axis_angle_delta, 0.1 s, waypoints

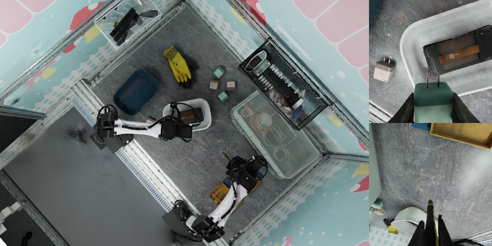R 359 -189 139, 8 32 -94, -93 -31 -18, 16. L 247 136 141, 18 17 -97, 70 -71 0, 42. Camera 247 42 1517, 3 4 -100, 78 -62 0

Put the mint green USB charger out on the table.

right position: 0.1 -0.6 -0.1; rotation: -0.87 -0.36 0.33 9.8; gripper: 1.3
left position: -4.5 0.4 -0.4; rotation: 0.67 0.10 0.74 0.6; gripper: 3.8
